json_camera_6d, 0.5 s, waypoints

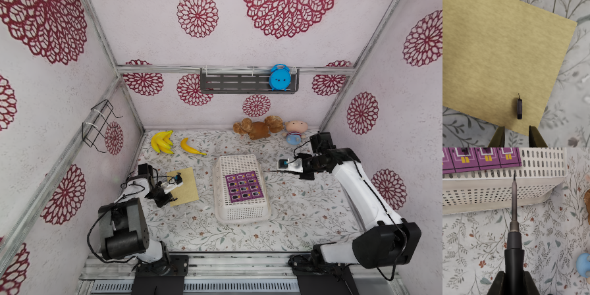R 297 96 804, -34 27 90, 4 -95 31, 15. L -240 236 896, 32 41 85, 58 63 -52, 22. Camera 886, 1 -64 -77
{"right": {"position": [0.297, 0.096, 0.804], "rotation": [-0.940, -0.143, -0.309, 0.045, -0.951, 0.306], "gripper": 0.015}, "left": {"position": [-0.240, 0.236, 0.896], "rotation": [0.749, -0.662, 0.038, 0.579, 0.625, -0.523], "gripper": 0.022}}

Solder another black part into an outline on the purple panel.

{"right": {"position": [0.297, 0.096, 0.804], "rotation": [-0.940, -0.143, -0.309, 0.045, -0.951, 0.306], "gripper": 0.000}, "left": {"position": [-0.236, 0.239, 0.898], "rotation": [0.741, -0.671, 0.033, 0.580, 0.615, -0.534], "gripper": 0.022}}
